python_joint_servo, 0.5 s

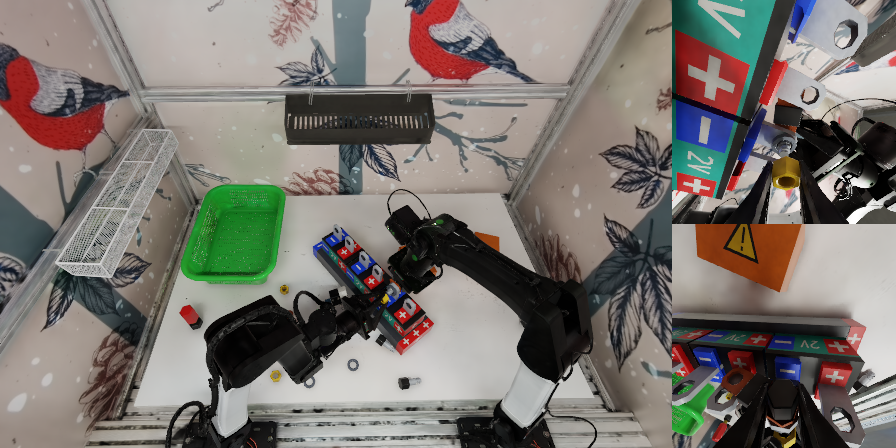R joints 34 102 91 -68 -2 87, 311 -98 143, 13 12 -98, -80 -58 -17, 26. L joints -51 108 27 84 3 -114, 271 -44 140, 59 -81 2, 32 26 91, 24. Camera -111 72 887, 64 -1 -77, -2 -100 0
right.servo_j([0.593, 1.788, 1.591, -1.181, -0.027, 1.512])
right.gripper.move(0.026)
left.servo_j([-0.883, 1.892, 0.464, 1.470, 0.051, -1.984])
left.gripper.move(0.024)

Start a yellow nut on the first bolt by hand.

right.servo_j([0.593, 1.796, 1.597, -1.184, -0.043, 1.511])
right.gripper.move(0.000)
left.servo_j([-0.881, 1.911, 0.486, 1.454, 0.047, -1.973])
left.gripper.move(0.000)
